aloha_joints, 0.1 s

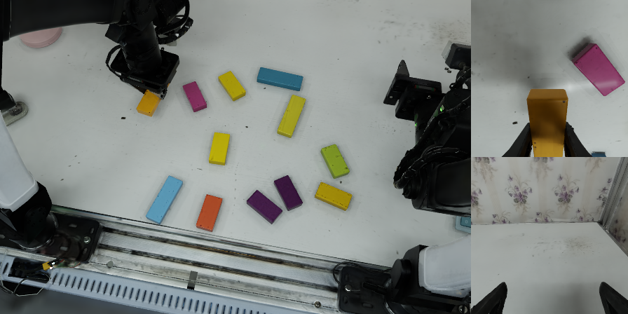R joints -2 89 13 64 3 0, 363 -306 130, 98 -3 -18, -3 -100 0, 91. L joints -25 104 68 -54 1 -13, 290 172 58, 1 0 -100, -19 -98 0, 29. Camera -131 -61 720, 43 8 -90, 18 -98 0
[-0.438, 1.809, 1.193, -0.945, 0.011, -0.228, 0.31, -0.028, 1.545, 0.222, 1.116, 0.044, 0.004, 1.00]

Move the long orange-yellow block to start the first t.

[-0.397, 1.953, 1.400, -1.026, 0.015, -0.250, 0.20, -0.028, 1.545, 0.222, 1.116, 0.044, 0.004, 1.00]
